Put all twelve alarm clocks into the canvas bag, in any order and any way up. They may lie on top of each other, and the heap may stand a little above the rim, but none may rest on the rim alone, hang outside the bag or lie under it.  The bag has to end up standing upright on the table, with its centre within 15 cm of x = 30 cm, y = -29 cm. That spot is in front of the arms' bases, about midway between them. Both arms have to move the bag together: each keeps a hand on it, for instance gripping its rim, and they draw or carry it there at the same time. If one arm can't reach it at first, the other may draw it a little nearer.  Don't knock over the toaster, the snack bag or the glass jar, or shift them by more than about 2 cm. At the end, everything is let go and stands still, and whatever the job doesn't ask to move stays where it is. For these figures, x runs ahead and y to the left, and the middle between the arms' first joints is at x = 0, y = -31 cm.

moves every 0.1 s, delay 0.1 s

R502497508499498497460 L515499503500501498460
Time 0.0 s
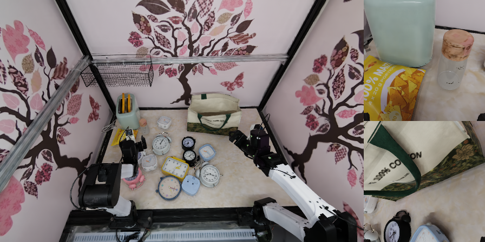C550 R566671364480555581576561477091 L422693375478533592597502523091

R504493515497497494460 L530497505500502497460
R503492514498496494472 L527497505500501497476
R504486517499496493492 L528494507500500496500
R505486517499495493500 L527491509500498495500
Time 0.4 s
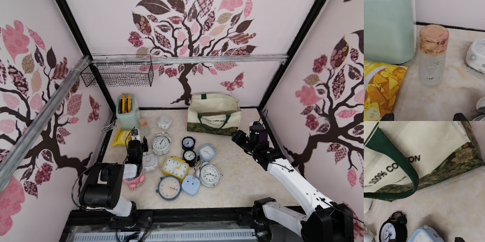C550 R566671367481559579579557477047 L431693376483535592598500518049

R506485521498494491500 L535491510500498494500
R505489515499495493500 L526493507500498496500
R505490515498494492500 L523496506499497496500
R506490516497494492500 L526499506498497496500
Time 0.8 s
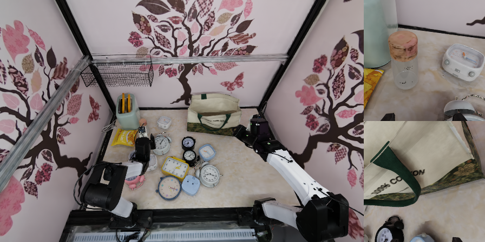C550 R568667373482561577583551479045 L442690379486534593599496516049

R507487523497494490500 L535497509498498495500
R506489517498495492500 L529496507499498495500
R506491516497494492500 L526497506499497495500
R507491517496493491500 L528498506498497495500
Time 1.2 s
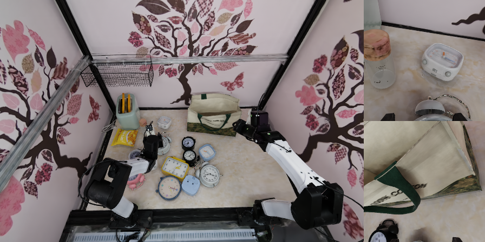C550 R569665379483565574588545481045 L453689381490535593599492514049

R508489522496493490500 L536497508498498495500
R506492516497494492500 L529497506499499496500
R506493515497494491500 L527497506499498496500
R507493516496494491500 L529499505498497496500
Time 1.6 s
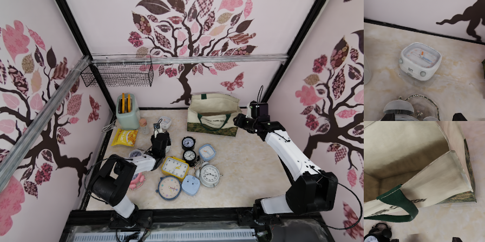C550 R571662385484568572592537485045 L464688383493536593598487512049

R509490522496493490500 L537497508498498496500
R508493517497494492500 L530497506499498496500
R508496515496494491500 L527498505499498496500
R508497515495494491500 L528500505498498497500
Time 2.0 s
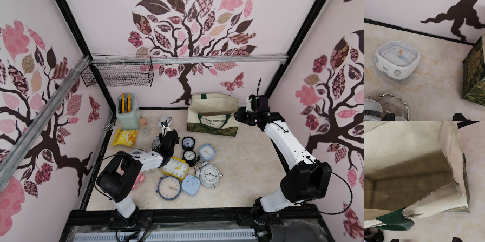C550 R572659392486571569595529489045 L476686385496537593598483511049

R509494521495493490500 L537498507498498496500
R509497516496495491500 L531497505498499497500
R509500515495494491500 L529498504498498497500
R509501515495494490500 L529500504498498497500
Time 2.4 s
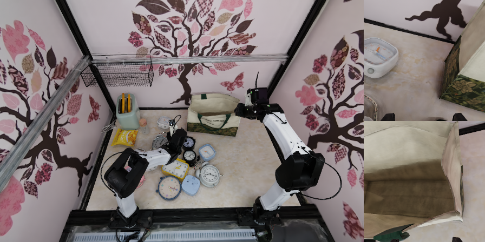C550 R574657398487574566597522494045 L488685386499537593597479509049

R510499522495494489500 L536500506498498496500
R509502516495495491500 L529500504498499497500
R510504515495495491500 L530499504498499497500
R511506515494495490500 L531499505498498497500
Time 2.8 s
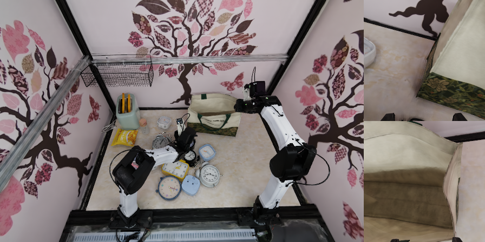C550 R574655404489576564599515499045 L498684388502538592596475508049

R512505519495494490500 L536499506499498497500
R510506515495495491500 L529501503
R510510511494496492500 L524502501498499499500
R509509509495496492500 L518502503498498499500
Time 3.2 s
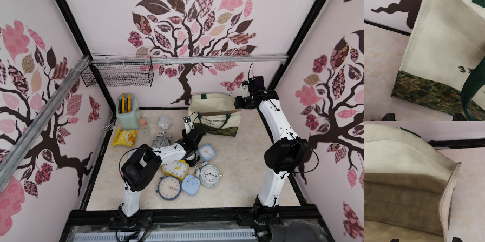C550 R576656411492579561600507505045 L510683389505538592595470507049

R508508510496497493500 L517501504
R508509508496497494500 L515501503499498499500
R508509507496498495500 L514503501
R508508506497498495500 L511503501
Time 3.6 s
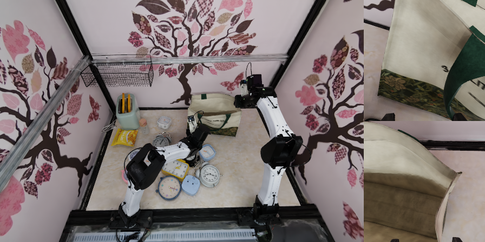C550 R576657414493580559600502508045 L516682391506538592594468507049

R508507505497499496500 L509503502
R507507505497499496500 L508502502499498500500
R507506506498499496500 L508502502
R507507505497499496500 L509502502
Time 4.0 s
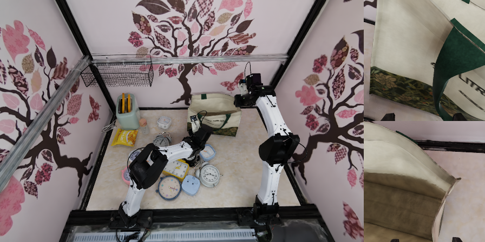C550 R577657416494581558599499510045 L519682391507539592594467507049

R507508503497499497500 L507502502
R506506502498500498500 L503503501
R506507501 L500504501
R505506501 L499504501
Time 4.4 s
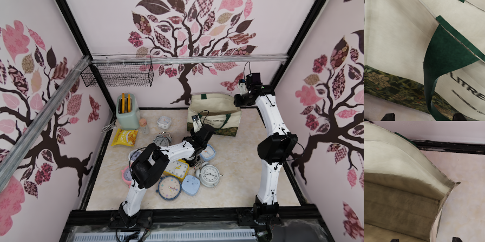C550 R577658417495582558599498511045 L521682391507539592594466507049

R505506501 L500503501
R505506501 L500503501
R504505501 L500503501
R502502501
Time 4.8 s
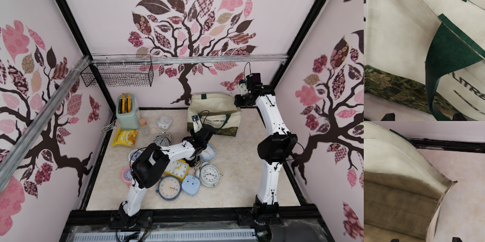C550 R578659417496582557599497511045 L521682392506539592594467508049

hold
hold
R499498500
hold
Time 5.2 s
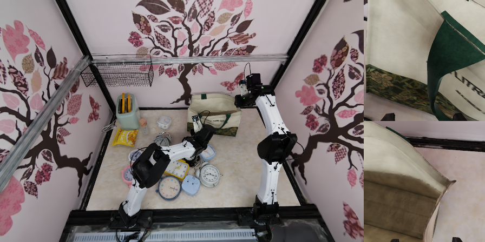C550 R579660417496583556599497511045 L521683392505539592594468509049

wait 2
R499509500 L502502509
R499517500 L504504517
R499519500 L504505520
R499507501504500500500 L501506519
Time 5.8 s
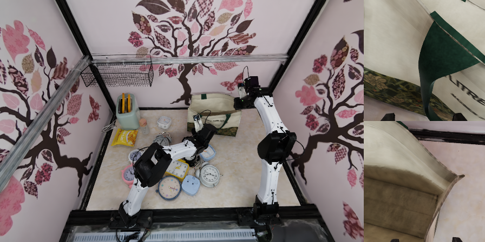C550 R579668416497586552599497511045 L523683394505539592594467509049

R499491503508500500500 L499505517
R499489501507500500500 L500504515
R499492499505500500500 L501504513
R499496498504500500500 L501504511499503501500
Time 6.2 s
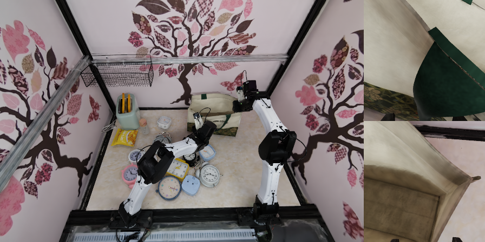C550 R579671418497584554599497511045 L523684399504538592594466510049

R499498495 L501504509499503501500
R499500493 L500504509499503501500
R499503493 L501504509
R499502492499500500486 L500502507499503501482
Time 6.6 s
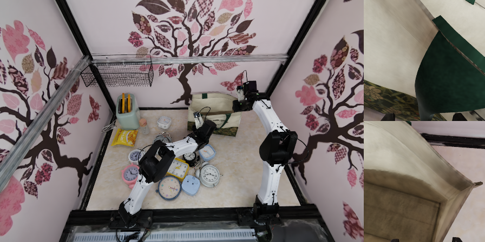C550 R579671419497582557599497511045 L523685400504538592594467510049

R499501491498500500486 L500501504499502501482
R499501490497500500484 L499501502499502501482
R499501490497499500491 L499500502499502500491
R498501490497498500494 L499500502499502500495
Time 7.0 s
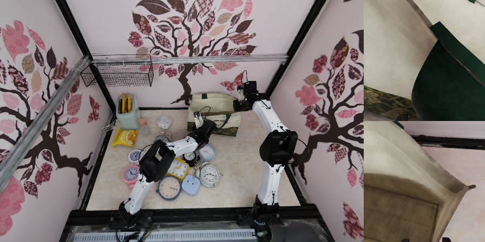C550 R580671419498581558600496509026 L524686401504539592594467510025

R496502490497497500500 L499500503
R496501490497497500500 L499500502
R496502490497498500500 L499499502
R497502491497498501477 L499499502500502500478
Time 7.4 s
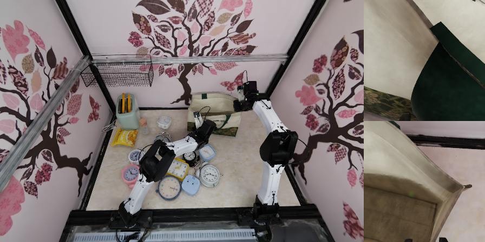C550 R580670419499581558600495509023 L524686401505540592594467510023

R497502493498499501477 L500498502501501500478
R495504496498498502488 L499497501501500500492
R494504497498498503489 L498500500500500500493
R494504497498498503489 L498500500500500500493
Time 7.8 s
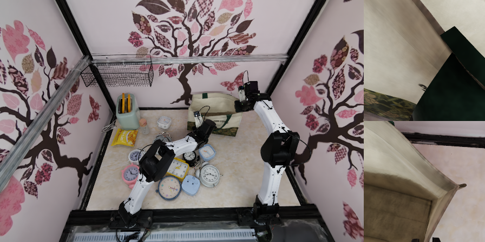C550 R582670418501582558599493508012 L524686402506539592594467508008

R494504497498498503490 L498500500500500500493
R494504497498498503490
R494504498498498503490
R494503498499498503490
R494503499499498503490
R494503499499499503490
R494502499499499503490
R494502499499499503490
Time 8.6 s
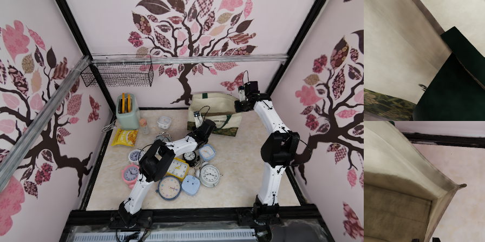C550 R582670418501581558599493508012 L524686402506539592594467508008

R495502499499498503490
R495503499499498503490
R495502499499499503490
R495502499
R495502499
R495502499
R496493499 L499491500
R496484499 L499482500
R496472500 L499470500
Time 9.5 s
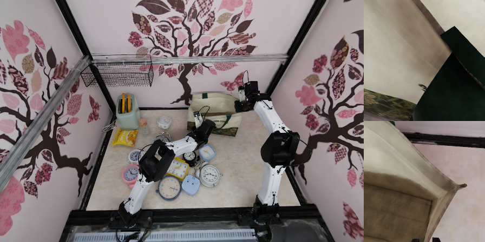C550 R581670417500582557599494509012 L523685402506540592594468508008

R497461501 L502462502
R502453497503502500490 L506459502502501497493
R506452490504504499490 L510459499502504496493
R511463478504508498490 L514470496502508496493
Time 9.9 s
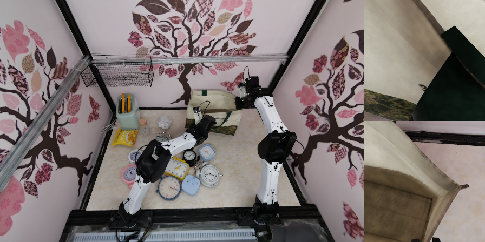C550 R580664417497584554599497510012 L522677402505541591595471508008

R516473470504512498490 L517481495501511496493
R522475462505516496490 L524486494502516494493
R523465458508517494490 L527483493504518492493
R520458465511515493490 L527478496506517491493
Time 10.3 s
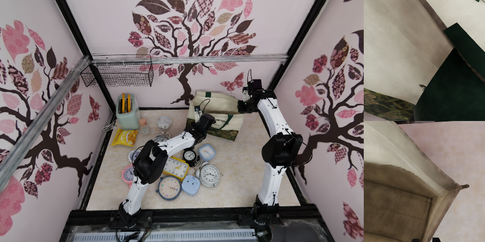C550 R584667408501588548600501497012 L523677399513547588597474499008

R520456466512516492490 L529476498507517491493
R521458466512517492490 L530478499507518491493
R519461469512515492490 L528481499506517491493
R519462467511516491490 L531481497505518491493
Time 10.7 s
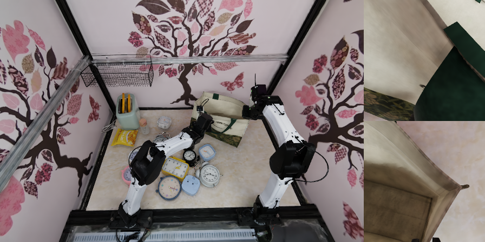C550 R589665395510588546598500479012 L528676397528547584595473483008

R518462466512516491490 L532480497505519491493
R517462470512514491490 L530480498505517491493
R517462468512516490490 L532480497505518491493
R517463467511517490490 L534480497505519491493
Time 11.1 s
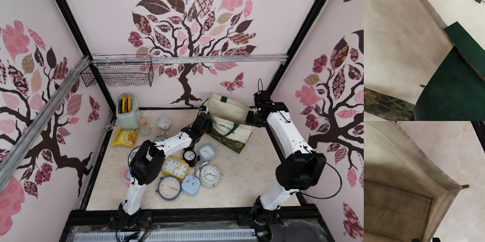C550 R593665382519589542593498462012 L533676395543547577590471468008

R515465473511514490490 L531481499505517491493
R517465470511516490490 L536480499505518491493
R519466467511518489490 L541481499504520491493
R518468474510515489490 L538483500504518491493
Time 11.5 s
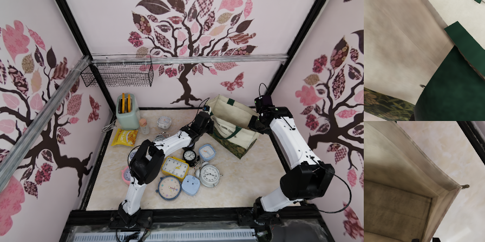C550 R594664372525589539587498450012 L537676393553547570585470456008

R518469471510517488490 L542486498502519491493
R517471468509518488490 L544487496502521491494
R517472475509514488490 L539487498502517492493
R517471475509515488490 L541487495502518492493
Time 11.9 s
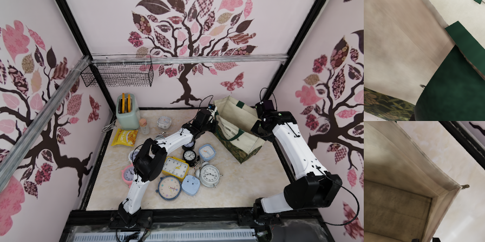C550 R597662360534588533574497433012 L546675392567546558573469439008

R516472476509514488490 L540487494501517492493
R515473481509512487490 L538488495501515492493
R515478484509510487490 L535493494501514492493
R514482487509508487490 L532496495501512492493
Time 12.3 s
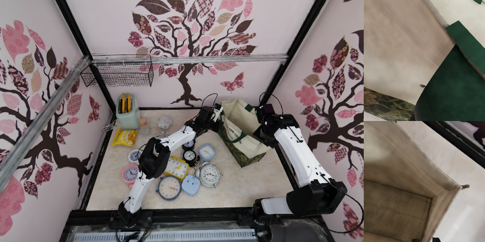C550 R598662351539588526562496422012 L553675391576546546563468429008

R515483491509507487490 L531497496501510492493
R515483495509504487490 L528497497501508492493
R515482499509502486490 L525495498501506492493
R515482502510501486490 L523494499502505492493
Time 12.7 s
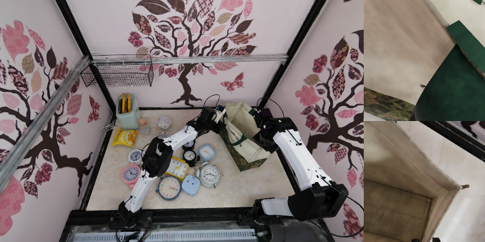C550 R599665346541589521555495417012 L557679390580547538556467424008

R515478505510499486490 L521491500502503491493
R516478508510498486490 L519491501503502491493
R516479510511497485490 L518491503503501491493
R516482511511497485490 L518494503503501491493
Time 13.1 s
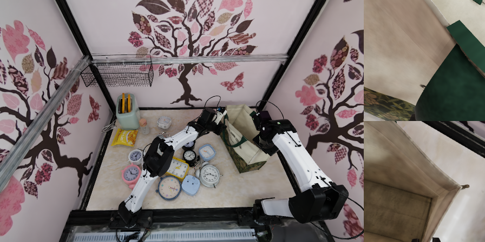C550 R598667344541589519552494415012 L558681389580548536554467423008

R516481511510497485490 L518494503502501491493
R516478512510496485490 L517492503502500491493
R516476512510496485490 L517490502502500491493
R516475512510496485490 L516490502502500491493
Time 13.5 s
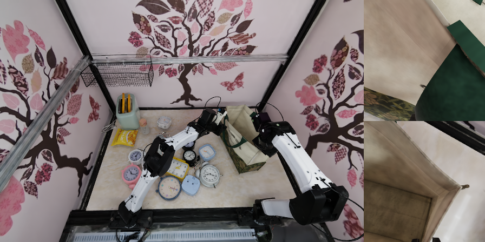C550 R598669344541589519552495414012 L558682389581548535553468422008

R516475512509496485490 L516489502502500491493
R516474512509496485490 L516489502502500491493
R516475512509496485490 L515489502501500491493
R514478510508496487490 L513491501501500493493
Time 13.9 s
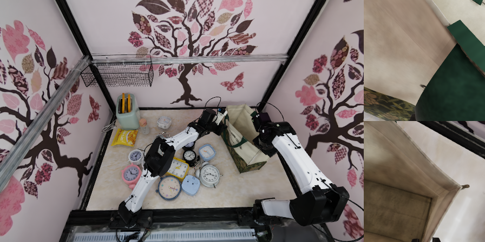C550 R599668344543588521552495414012 L560681389582545536552467421008

R511481509506496489490 L509493501500500495493
R508485508504496491490 L504496500498500497493
R506488508503496492490 L502499499497500499493
R505489507503497493490 L501500498497500499493
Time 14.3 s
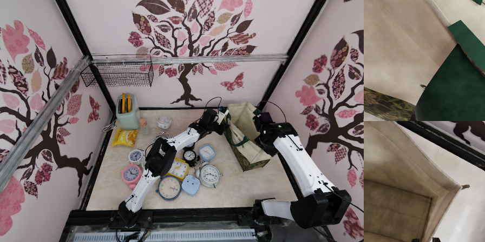C550 R601665345547585524552496415012 L562679390584540537551467420008

R505489507503497493490 L501500498497500499493
R505489507503497493490 L501500498497500500493
R505490507502497494490 L501501498497500500493
R505490507502497494490 L501501498496500500493
